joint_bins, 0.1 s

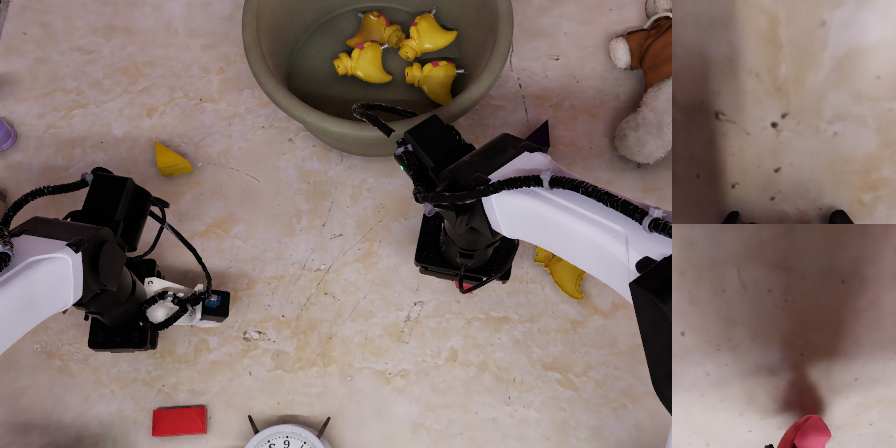R joints 35 110 72 -52 0 47, 277 -108 32, -1 -1 -100, -21 -98 1, 6. L joints -10 87 40 -43 -1 79, 214 267 13, -1 0 -100, -100 -2 1, 42. Camera -7 -1 850, 39 4 -92, 2 -100 -4

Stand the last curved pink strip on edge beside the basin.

128 128 128 128 128 128 7 128 128 128 129 128 128 84
